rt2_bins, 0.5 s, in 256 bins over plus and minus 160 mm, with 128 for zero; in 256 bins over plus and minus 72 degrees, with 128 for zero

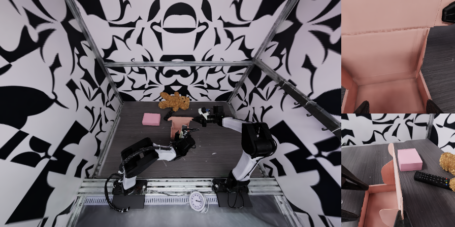R 405 -116 161, 16 96 -24, 99 -16 -2, 0. L 326 -35 100, 91 -15 -40, -17 -98 -2, 65. Camera -48 65 802, 62 -1 -78, -1 -100 0

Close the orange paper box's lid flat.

0 128 128 128 128 129 128 255 128 128 128 128 128 128 76
